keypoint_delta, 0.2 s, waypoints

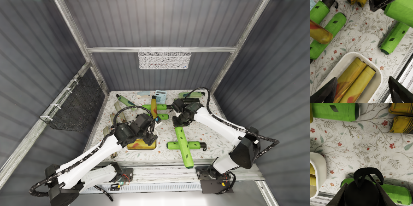R 151 648 331, -11 98 17, 99 9 12, 40. L -23 595 249, 43 83 36, 61 3 -79, 75. Camera 795, -1 77 63, 100 1 0

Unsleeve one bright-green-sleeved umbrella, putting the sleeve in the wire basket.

R528484485549501528469496503 L516495499500501484506501499
